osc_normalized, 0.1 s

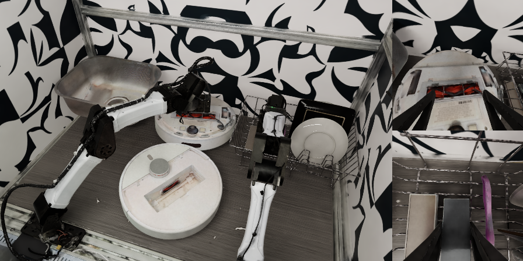R 608 -289 49, 50 -2 -86, 3 -100 4, 44. L 573 12 177, 81 5 -59, 12 -99 8, 82. Camera -285 -271 892, 68 23 -69, 31 -95 0

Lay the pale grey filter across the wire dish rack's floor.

[0.007, -0.001, -0.015, 0.001, -0.005, 0.000, 0.26, -0.003, 0.000, -0.015, 0.006, 0.003, -0.001, -0.84]
